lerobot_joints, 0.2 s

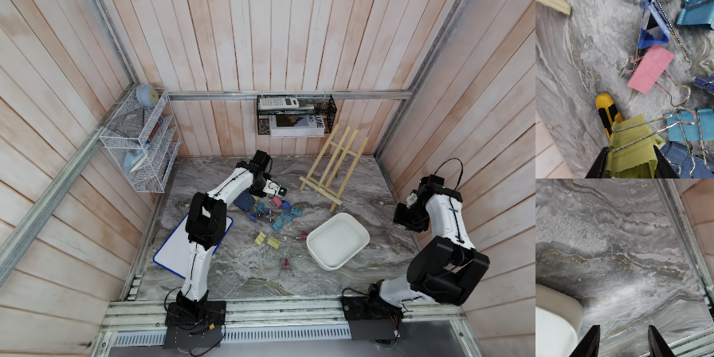R joints -30 85 71 -67 0 0, 249 -450 138, 13 -7 -99, -50 -86 0, 44. L joints -27 126 108 -50 6 88, 459 58 87, 30 -26 -92, -84 38 -39, 30. Camera -121 65 884, 63 -2 -78, -3 -100 0
{"right_j1.pos": -30.0, "right_j2.pos": 84.8, "right_j3.pos": 71.3, "right_j4.pos": -67.3, "right_j5.pos": 0.1, "right_j6.pos": -0.1, "right_grip.pos": 47, "left_j1.pos": -26.7, "left_j2.pos": 125.6, "left_j3.pos": 108.3, "left_j4.pos": -49.6, "left_j5.pos": 6.1, "left_j6.pos": 88.2, "left_grip.pos": 32}

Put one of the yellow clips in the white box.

{"right_j1.pos": -30.0, "right_j2.pos": 84.8, "right_j3.pos": 71.3, "right_j4.pos": -67.3, "right_j5.pos": 0.1, "right_j6.pos": -0.1, "right_grip.pos": 48, "left_j1.pos": -26.6, "left_j2.pos": 123.7, "left_j3.pos": 109.1, "left_j4.pos": -50.1, "left_j5.pos": 6.3, "left_j6.pos": 88.7, "left_grip.pos": 0}
